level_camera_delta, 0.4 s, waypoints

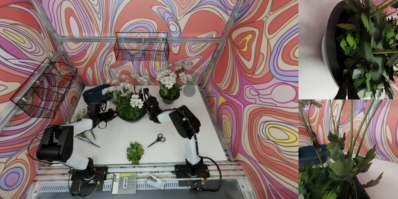R -57 699 624, -51 9 85, 86 11 50, 5. L -223 767 503, 62 54 57, 67 -74 -3, 4. Camera 857, 1 77 64, 100 -1 0

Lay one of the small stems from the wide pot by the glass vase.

R503441500500499500498 L497521487489498502499
